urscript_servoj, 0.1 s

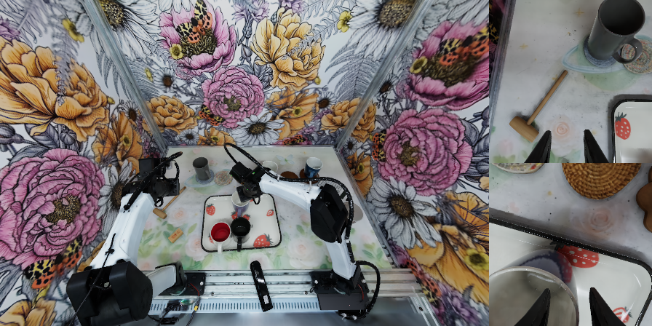R joints 48 124 104 -55 8 27, 335 37 82, 27 9 -96, 34 -94 1, 40. L joints 12 73 60 -44 4 6, 325 357 181, 56 4 -83, 8 -100 0, 32. Camera -65 58 794, 65 -1 -76, -1 -100 0
servoj([0.8422, 2.1627, 1.8091, -0.9675, 0.1388, 0.4671]) # right
rq_move(145) # right
servoj([0.2046, 1.2705, 1.0503, -0.7655, 0.0701, 0.1030]) # left
rq_move(169) # left

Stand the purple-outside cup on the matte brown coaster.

servoj([0.8409, 2.1535, 1.7963, -0.9581, 0.1332, 0.4676]) # right
rq_move(255) # right
rq_move(166) # left
